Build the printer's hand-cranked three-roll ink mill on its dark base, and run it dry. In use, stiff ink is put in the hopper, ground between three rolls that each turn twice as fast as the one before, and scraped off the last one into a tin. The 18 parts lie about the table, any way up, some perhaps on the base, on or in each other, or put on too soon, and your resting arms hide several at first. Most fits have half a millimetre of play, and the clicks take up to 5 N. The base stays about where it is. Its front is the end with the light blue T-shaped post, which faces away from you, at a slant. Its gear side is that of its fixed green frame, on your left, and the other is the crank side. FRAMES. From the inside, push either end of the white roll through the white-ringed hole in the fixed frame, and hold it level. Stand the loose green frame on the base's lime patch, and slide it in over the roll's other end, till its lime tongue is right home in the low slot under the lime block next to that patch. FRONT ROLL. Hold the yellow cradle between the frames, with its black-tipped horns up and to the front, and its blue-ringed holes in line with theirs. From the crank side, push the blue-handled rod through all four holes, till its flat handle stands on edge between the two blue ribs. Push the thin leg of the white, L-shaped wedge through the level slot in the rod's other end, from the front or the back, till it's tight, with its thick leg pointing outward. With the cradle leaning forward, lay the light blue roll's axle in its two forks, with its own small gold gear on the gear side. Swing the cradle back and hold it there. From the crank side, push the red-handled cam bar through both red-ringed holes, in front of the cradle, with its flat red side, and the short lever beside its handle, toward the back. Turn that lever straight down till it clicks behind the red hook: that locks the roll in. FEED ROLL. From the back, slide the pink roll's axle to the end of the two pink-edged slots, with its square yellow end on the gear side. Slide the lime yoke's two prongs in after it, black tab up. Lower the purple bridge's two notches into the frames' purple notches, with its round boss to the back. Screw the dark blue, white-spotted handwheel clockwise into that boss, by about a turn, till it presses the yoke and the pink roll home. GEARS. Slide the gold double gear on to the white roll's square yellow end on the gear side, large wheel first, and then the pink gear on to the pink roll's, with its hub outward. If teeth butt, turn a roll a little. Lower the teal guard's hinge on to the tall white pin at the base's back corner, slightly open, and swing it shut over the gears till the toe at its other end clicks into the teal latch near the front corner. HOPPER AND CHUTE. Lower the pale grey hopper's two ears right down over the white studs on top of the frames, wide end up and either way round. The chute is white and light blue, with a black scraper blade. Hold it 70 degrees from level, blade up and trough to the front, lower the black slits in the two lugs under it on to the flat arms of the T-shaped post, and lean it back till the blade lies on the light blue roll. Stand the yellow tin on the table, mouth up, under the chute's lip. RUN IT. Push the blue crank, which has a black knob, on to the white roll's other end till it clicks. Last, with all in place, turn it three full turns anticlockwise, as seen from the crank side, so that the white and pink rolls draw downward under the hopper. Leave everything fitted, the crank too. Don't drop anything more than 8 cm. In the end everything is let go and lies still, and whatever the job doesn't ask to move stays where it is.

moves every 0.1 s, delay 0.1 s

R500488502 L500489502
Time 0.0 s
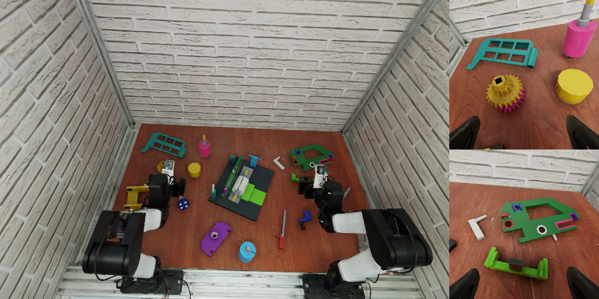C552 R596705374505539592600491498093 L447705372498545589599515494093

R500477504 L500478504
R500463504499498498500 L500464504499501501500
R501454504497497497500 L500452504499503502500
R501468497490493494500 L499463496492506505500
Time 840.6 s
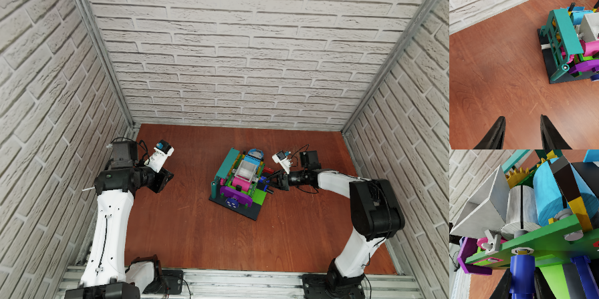C552 R543699365408538510534562571023 L454665350537573557584500445038

R491506504503498497490
R491505504508497495490
R491505504510496494490
R492505503511496494490
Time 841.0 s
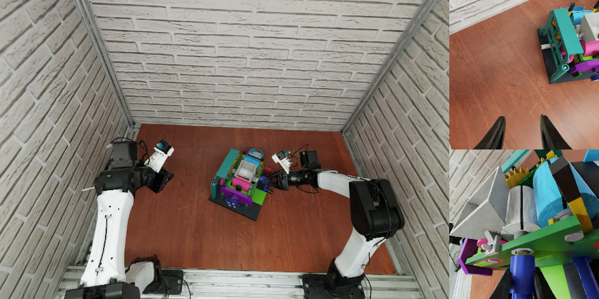C552 R542699365408538510533561571024 L454665350537573557584500445038

R493505502505498497490
R495506501498500500490
R496506501497500500490
R496506501
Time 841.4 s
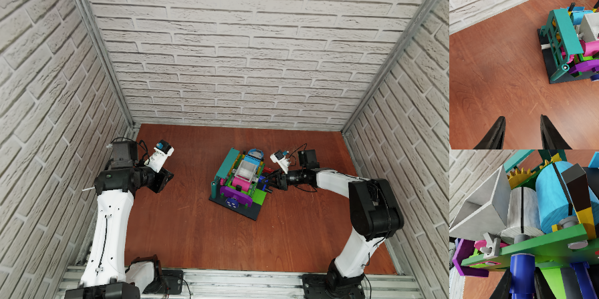C552 R541699365409540510534558574024 L454665350537573557584500445038

R496506501
R496506501
R496506501
R496506501
R496506501
R496506501
R496506501
R496506501
R496506501
R496506501
R496506501
R500501500500500500490
R503496499501500501490
R503496499501500501520
R503497499501500501520
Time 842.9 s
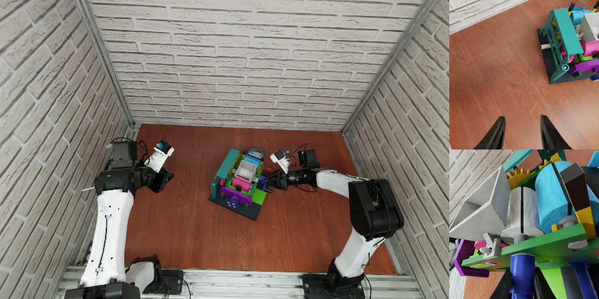C552 R541699365409540510534558574026 L454665350537573557584500445038

R503497499501500501514
R503497499
R503496500
R503496500
R514496495
R525496489
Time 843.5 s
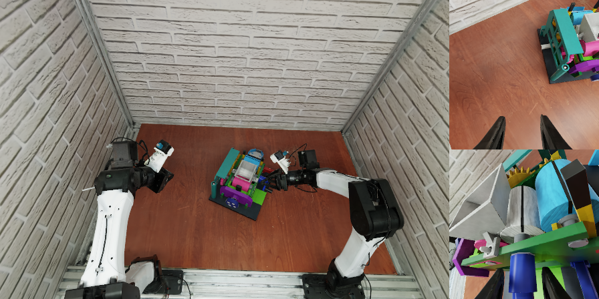C552 R541700365409540510534558574042 L454665350537573557584500445038

R533492487502501501500
R534484487505500502500
R522489488511500504500
R513498490515500505500
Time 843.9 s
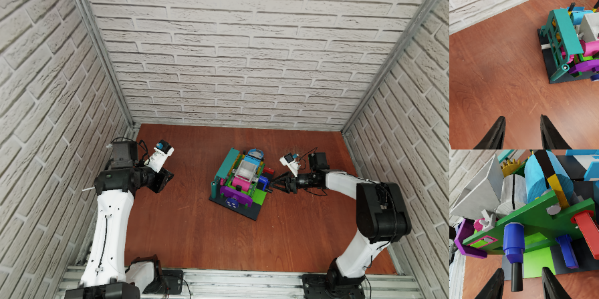C552 R552700363410542514538556574042 L454665350537573557584500445038

R506506490517501505492
R503504497521502505492
R502496500524502505495
R502490503525503506500
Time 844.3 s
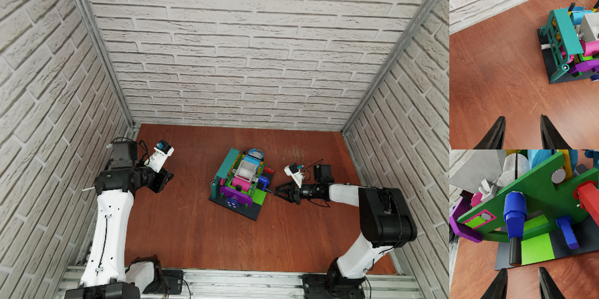C552 R554707356410539520539550578035 L454665350537573557584500445038

R502485506521502505500
R501484505519502505500
R500482504517501505500
R501485500516501505500
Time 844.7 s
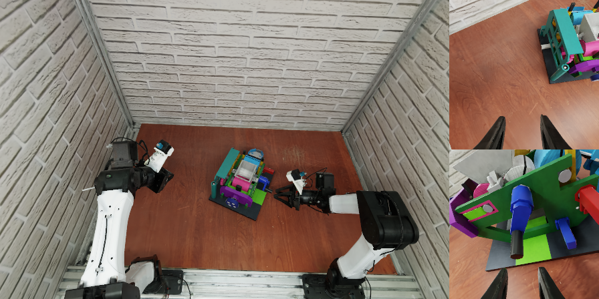C552 R555708355410534528540538584034 L454665350537573557584500445038

R501485501513501504500
R498485503512500504500
R494486504510500503500
R492488504509500503500
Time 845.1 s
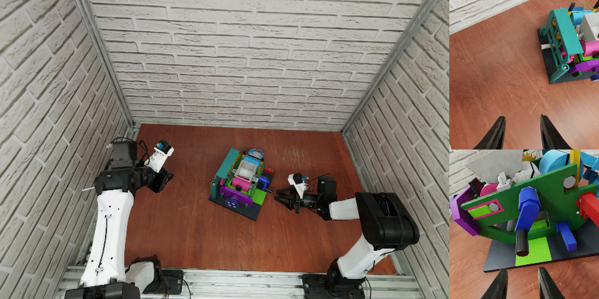C552 R555707354410529532541530586034 L454665350537573557584500445038

R494491503506500503500
R497493504504501502500
R500496505
R500498504
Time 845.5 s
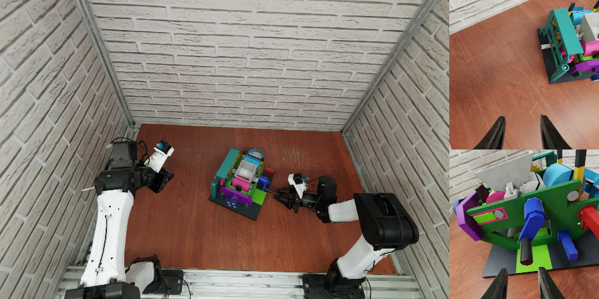C552 R554705354409525533540526588034 L454665350537573557584500445038

R500499503
R500499503
R500500502
hold
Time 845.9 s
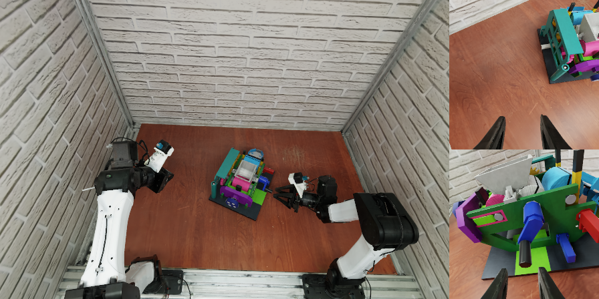C552 R554704355409525534540525588034 L454665350537573557584500445038

hold
hold
hold
R494502502
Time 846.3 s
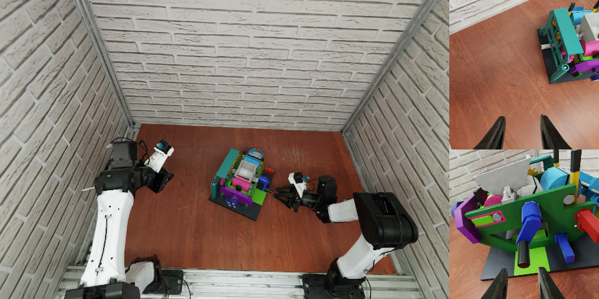C552 R554704355410525535541526588034 L454665350537573557584500445038

R489503504
R487504505
R489501507
R492498509
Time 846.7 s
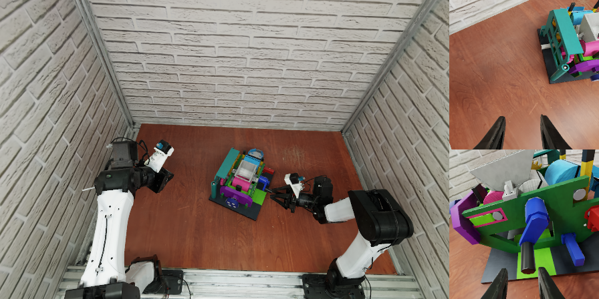C552 R550707354409526533540528588034 L454665350537573557584500445038

R493496510
R492496510
R494496510503501500500
R495495510503501500500
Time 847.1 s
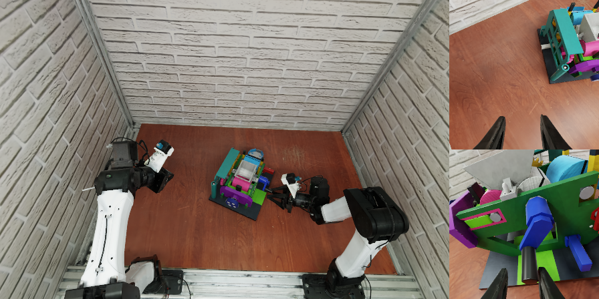C552 R548708355409526533540528587034 L454665350537573557584500445038

R495495510503501501500
R496494509503500501500
R497495508503500500500
R499493508503500500500
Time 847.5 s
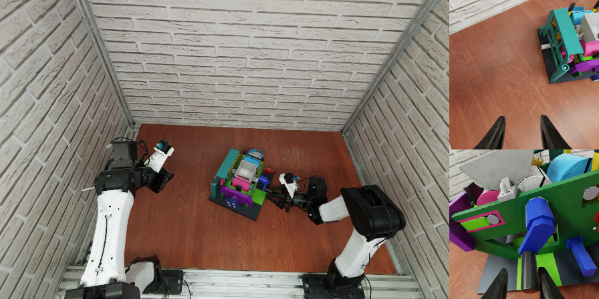C552 R546708356409526533540528587034 L454665350537573557584500445038

R500494508503500500500
R499494506
R500495506
R500496504502500500495
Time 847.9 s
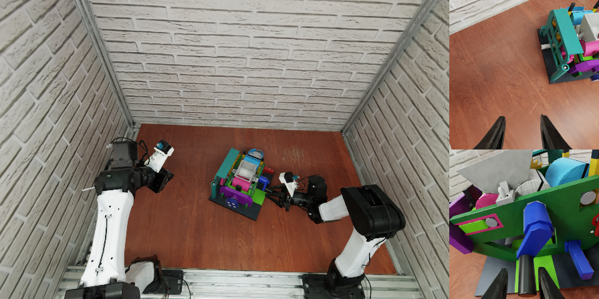C552 R546707357409525534540527587034 L454665350537573557584500445038

R500497503501500500495
R500499501501500500494
R500499501501500500494
R500499500501500500494
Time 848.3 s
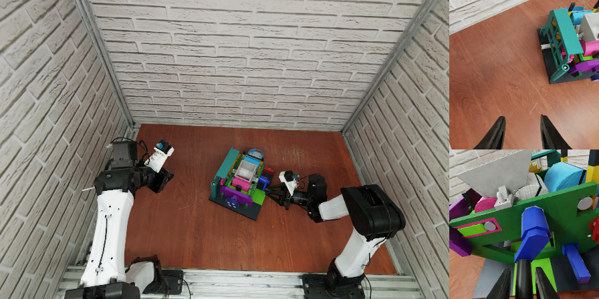C552 R546707358409525534540527588027 L454665350537573557584500445038

R500499500501500500494
R500499500501500500494
R500499500501500500494
R500499500501500500494
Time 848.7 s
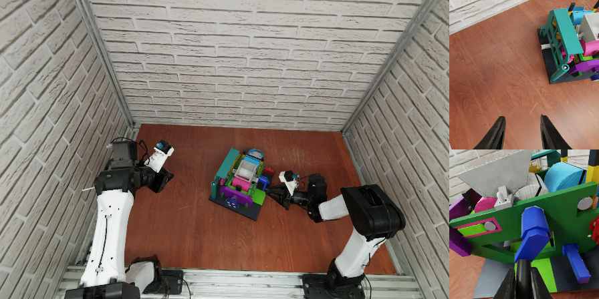C552 R546707358409525534540527588018 L454665350537573557584500445038

R500499500501500500494
R500499500500500500495
R500499500500500500495
R500499500500500500495
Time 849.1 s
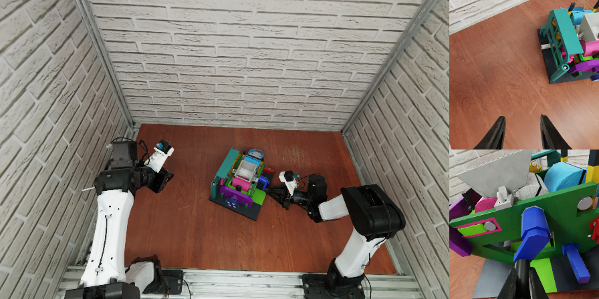C552 R546707358409525534540527588014 L454665350537573557584500445038

R500499500500500500507
hold
hold
hold
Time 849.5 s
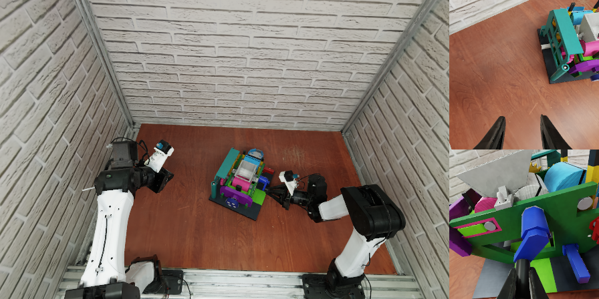C552 R546707358409525534540527588014 L454665350537573557584500445038

R503503506501501500500
R505507513501502499500
R508507519
R509507523
R509501524502500500500
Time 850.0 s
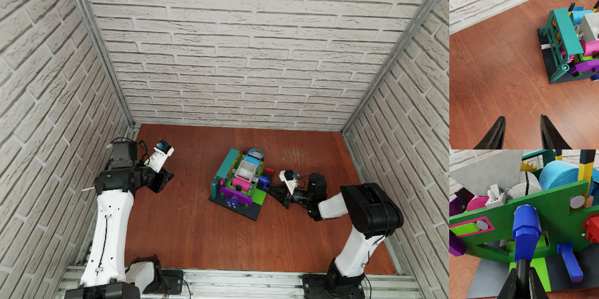C552 R547708360410525535541526587014 L454665350537573557584500445038

R508496523503499500500
R507490520503498501500
R505487518503498501500
R504484514501497501500
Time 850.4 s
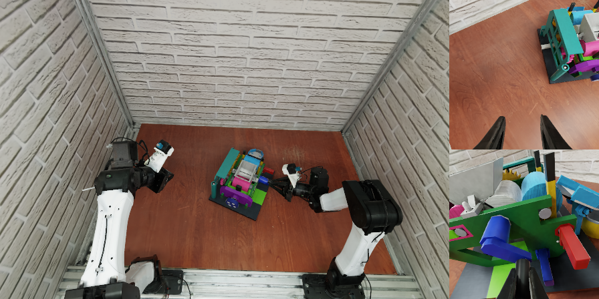C552 R551706367410525537542523588014 L454665350537573557584500445038

R503483512
R501478508498499501500
R499473506498500501500
R499478505
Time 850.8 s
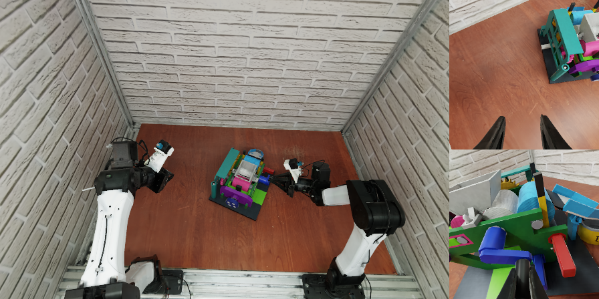C552 R552702370409525534540526588014 L454665350537573557584500445038

R498485503
R498492503
R498493503
R498493503
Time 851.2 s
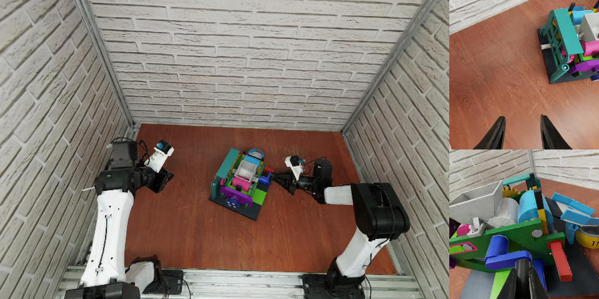C552 R552699370409525534540526588014 L454665350537573557584500445038

R498493503
R498493503
R498493503
R498493503
